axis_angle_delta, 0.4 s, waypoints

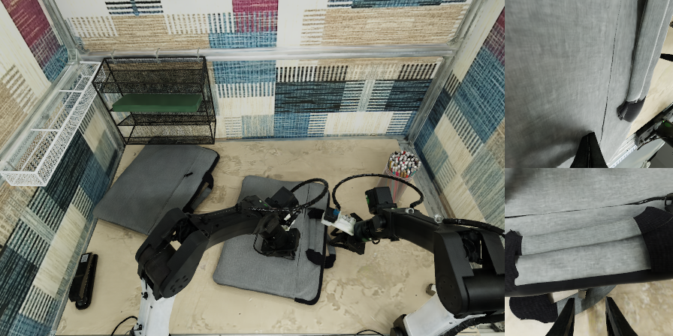R 295 -189 35, 21 59 -78, 94 -34 -1, 29. L 239 -58 47, -15 -47 -87, -18 -86 49, 0. Camera -124 40 876, 64 1 -77, -1 -100 -3

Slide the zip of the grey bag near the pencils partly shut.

right position: -0.1 0.2 -0.7; rotation: -0.64 0.68 -0.35 1.1; gripper: 2.8
left position: -0.5 0.3 -1.0; rotation: 0.02 0.66 -0.75 1.3
